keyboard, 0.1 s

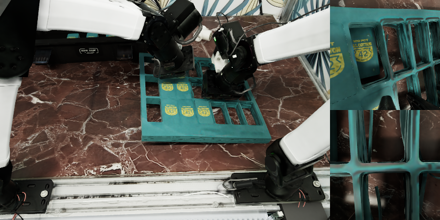R 143 530 480, -19 92 33, 98 17 8, 49. L 53 478 512, 34 87 37, 94 -32 -10, 0. Camera 563, 1 78 62, 100 -1 0

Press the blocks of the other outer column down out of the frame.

R> x42 L> f5 s3
